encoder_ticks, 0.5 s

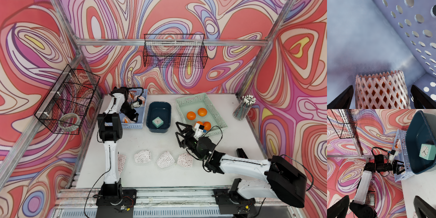R joints 52 75 29 43 16 91, 277 -14 221, 80 60 -5, -4 -2 -100, 90. L joints -1 142 129 -77 10 46, 484 281 45, 1 -18 -98, -70 -70 12, 87. Camera -130 63 885, 63 0 -77, -1 -100 0
2642,2903,2374,2535,2226,3087,90,2042,3661,3519,1175,2166,2567,87

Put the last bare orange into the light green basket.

2642,2903,2374,2535,2226,3087,91,2043,3640,3451,1236,2165,2502,87
